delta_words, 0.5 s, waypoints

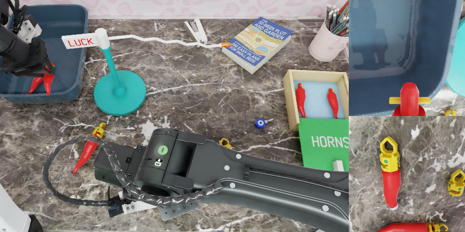R -1 563 124, 6 99 15, -34 -12 93, 45. L -327 577 424, 23 96 17, 96 -25 11, 23. Camera 716, 0 89 46, 100 0 0

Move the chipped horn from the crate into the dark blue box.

R right 11 down 5 near 6 tipnear 2 tipright 3 open 1 L left 32 down 32 away 75 ccw 11 tipleft 7 close 23
